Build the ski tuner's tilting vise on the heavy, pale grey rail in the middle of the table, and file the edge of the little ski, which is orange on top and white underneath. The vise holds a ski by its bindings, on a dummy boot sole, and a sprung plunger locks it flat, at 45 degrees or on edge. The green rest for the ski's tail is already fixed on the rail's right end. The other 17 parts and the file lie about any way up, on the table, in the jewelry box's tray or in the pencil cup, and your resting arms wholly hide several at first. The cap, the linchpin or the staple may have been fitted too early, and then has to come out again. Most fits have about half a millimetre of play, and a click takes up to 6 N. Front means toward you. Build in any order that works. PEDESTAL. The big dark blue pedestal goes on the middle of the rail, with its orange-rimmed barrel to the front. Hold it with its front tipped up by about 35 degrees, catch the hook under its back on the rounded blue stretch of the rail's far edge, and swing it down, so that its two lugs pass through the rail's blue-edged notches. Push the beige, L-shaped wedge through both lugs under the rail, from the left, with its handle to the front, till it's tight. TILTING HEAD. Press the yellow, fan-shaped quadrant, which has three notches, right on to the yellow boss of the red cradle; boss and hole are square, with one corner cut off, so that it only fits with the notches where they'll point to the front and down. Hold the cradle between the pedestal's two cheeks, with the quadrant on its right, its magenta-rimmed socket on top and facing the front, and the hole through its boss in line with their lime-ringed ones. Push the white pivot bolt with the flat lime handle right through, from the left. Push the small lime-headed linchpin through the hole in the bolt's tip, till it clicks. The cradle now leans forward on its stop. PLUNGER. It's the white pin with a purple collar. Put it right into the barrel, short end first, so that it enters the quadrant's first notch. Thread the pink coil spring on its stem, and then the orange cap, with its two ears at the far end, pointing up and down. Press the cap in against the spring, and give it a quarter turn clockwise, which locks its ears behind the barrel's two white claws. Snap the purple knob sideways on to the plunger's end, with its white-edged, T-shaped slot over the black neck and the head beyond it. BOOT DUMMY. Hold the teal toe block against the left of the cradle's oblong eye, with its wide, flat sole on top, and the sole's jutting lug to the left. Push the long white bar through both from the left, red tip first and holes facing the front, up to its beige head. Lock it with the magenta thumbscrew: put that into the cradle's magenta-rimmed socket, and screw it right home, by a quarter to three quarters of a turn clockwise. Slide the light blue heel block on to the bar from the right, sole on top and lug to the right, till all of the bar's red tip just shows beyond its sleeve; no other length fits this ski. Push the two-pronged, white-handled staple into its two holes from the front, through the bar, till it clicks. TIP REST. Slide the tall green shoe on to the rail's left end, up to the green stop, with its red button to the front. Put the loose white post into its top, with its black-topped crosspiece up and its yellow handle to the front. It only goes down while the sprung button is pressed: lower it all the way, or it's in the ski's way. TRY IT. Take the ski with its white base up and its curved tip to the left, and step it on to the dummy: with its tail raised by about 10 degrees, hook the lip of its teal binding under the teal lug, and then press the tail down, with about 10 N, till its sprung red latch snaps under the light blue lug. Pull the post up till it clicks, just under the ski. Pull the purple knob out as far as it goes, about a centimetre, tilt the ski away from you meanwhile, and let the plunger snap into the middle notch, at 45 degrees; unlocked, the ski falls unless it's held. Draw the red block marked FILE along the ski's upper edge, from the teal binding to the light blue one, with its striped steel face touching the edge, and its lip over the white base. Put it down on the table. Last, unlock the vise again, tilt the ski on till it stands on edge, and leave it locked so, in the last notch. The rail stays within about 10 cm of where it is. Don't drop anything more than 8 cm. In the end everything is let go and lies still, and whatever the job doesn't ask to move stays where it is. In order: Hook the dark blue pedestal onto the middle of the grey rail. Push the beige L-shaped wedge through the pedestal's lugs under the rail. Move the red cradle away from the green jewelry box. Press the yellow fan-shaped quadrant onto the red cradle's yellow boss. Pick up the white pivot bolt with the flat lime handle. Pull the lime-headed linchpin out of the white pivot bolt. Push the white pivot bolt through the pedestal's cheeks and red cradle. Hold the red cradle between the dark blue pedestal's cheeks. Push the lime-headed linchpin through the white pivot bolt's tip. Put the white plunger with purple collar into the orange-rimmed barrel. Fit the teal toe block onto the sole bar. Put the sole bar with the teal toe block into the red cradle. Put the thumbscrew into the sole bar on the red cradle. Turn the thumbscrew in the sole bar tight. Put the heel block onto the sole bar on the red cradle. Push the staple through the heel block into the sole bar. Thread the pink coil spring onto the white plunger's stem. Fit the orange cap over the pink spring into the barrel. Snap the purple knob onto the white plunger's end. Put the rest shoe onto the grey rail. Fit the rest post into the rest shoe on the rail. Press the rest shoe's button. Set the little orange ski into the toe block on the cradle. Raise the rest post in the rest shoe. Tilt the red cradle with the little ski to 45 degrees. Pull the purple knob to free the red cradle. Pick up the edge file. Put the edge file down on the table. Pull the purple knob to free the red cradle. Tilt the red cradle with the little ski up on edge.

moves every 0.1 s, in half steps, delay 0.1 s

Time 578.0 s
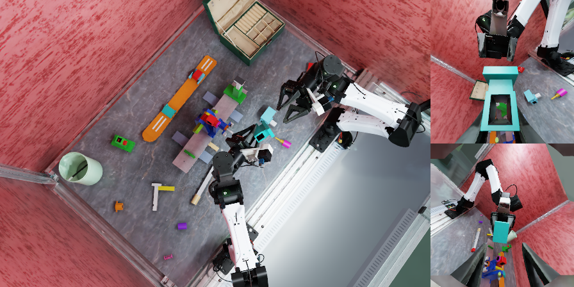C578 R549746324436499423452423542055 L532756317561513578551569449030

L522458503528508498490
L521460500527508500490
L521460499527508500490
L521462500525508500490
L518464497523506499490
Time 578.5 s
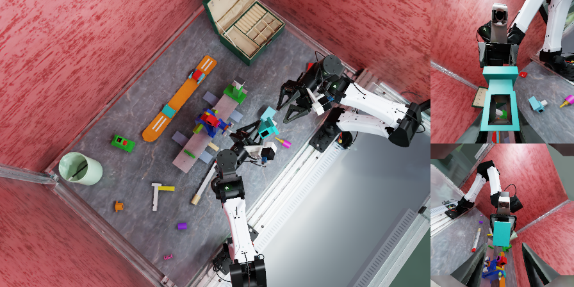C578 R549746324436499423451423542055 L535754320564507576550572452030

L513468494519504500490
L510468489517504499490
L508470488517502499490
L508472488515502500490
L506474487515502500490
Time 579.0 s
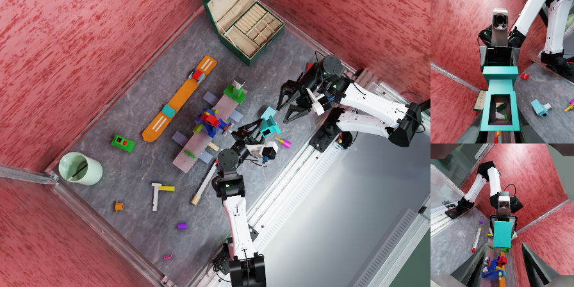C578 R549746324436499423451424542055 L536753321565504576550573453030

L506474489513502500490
L503476490513502500490
L503478490508502501490
L502484492506500500490
L501492496
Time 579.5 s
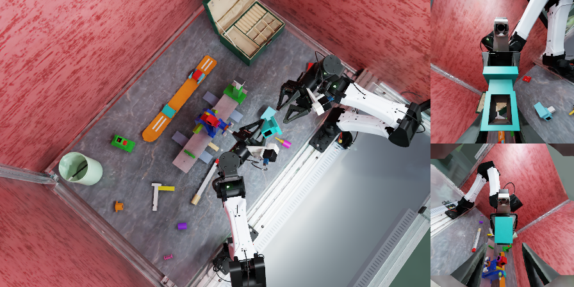C578 R549746324436499423451424542055 L537750319566500575549576457030

hold
L497506503
L497508503
L497508503
L497506503
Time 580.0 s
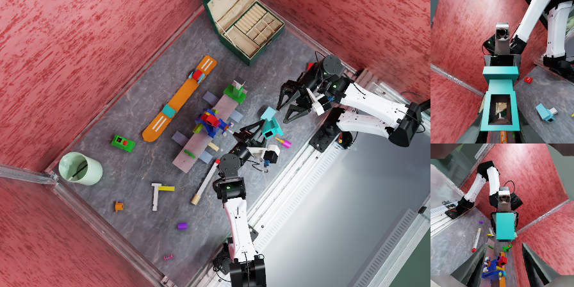C578 R549746324436499423451424542055 L537749319566499575549576458030

L497504503
L497504503
L499504504
L499504502
L499504502
L499504502
L499504502
L499504502
L499504502
L499504502
R490498486501504498500
R480496477
R473490472503508497500
R475486486504510501500
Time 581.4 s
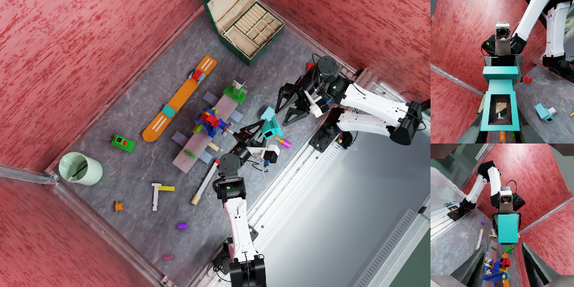C578 R548747321437500422448426542055 L537750319566499575549576457030

R478484491505510504500
R479490493503510503500
R480486489504506506500
R485482495504506508500
R485480495504506508500
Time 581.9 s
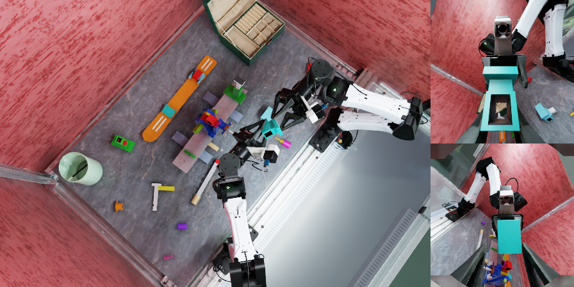C578 R545748318435501424447427543055 L537750319566499575549576457030

R486478491503506509500
R485476487505504510500
R485476489505504510500
R487476496505504510500
R492476499505504510500
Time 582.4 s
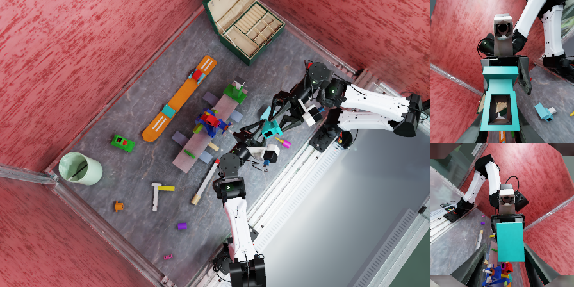C578 R543748316435502424447428544055 L537750319566500575549576457030

R496474501505504510500
R497474501505502510500
R498474499505502510500
R498474499503502509500
R498480499504502508500
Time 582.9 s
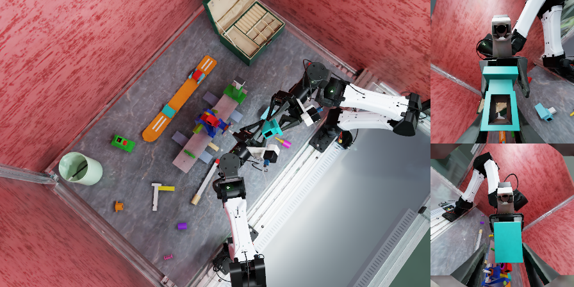C578 R542747317434502425448427544055 L537750319566500575549576457030

R498488499503502505500
R501494498
hold
hold
R503500499499500502460
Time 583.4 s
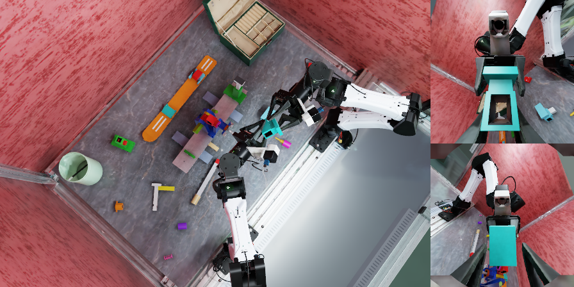C578 R542745316433501425450425543055 L537750319566500575549576457030

R500500500500500500460
R500500500500500500464
R500500500500500500465
R500500500500500500465
R500500500500500500465
